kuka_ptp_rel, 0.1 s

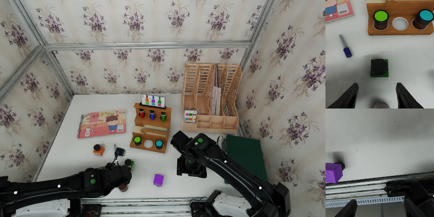R joints 40 68 61 -85 -1 48, 119 -193 148, -2 0 -100, -12 -99 0, 65. L joints -70 64 34 -32 -35 -48, 174 108 97, 68 -15 -72, -23 -97 -1, 56. Camera -127 -76 873, 65 -1 -76, -2 -100 0

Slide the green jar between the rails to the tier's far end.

R: GRIP(66.2)
L: PTP_REL {A1 0.22, A2 0.27, A3 -0.24, A4 1.15, A5 0.26, A6 0.45}
L: GRIP(57.0)
